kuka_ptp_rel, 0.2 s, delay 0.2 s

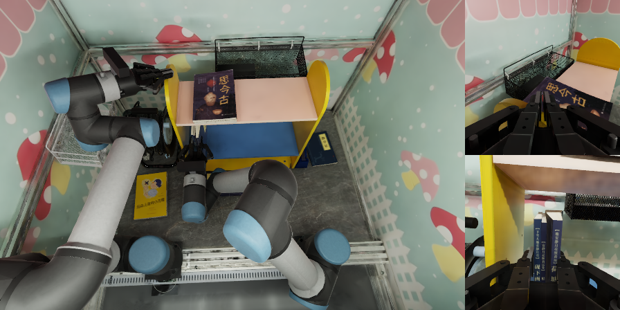R joints -124 -54 111 -237 -147 -3, 391 152 294, 100 -1 0, -1 -100 6, 20. L joints -186 -106 114 -163 -135 19, 465 213 555, 56 -77 -29, -81 -58 -1, 4. Camera -103 46 1075, 48 -3 -88, -4 -100 1

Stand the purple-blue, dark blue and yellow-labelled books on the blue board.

R: GRIP(0.3)
L: GRIP(3.8)
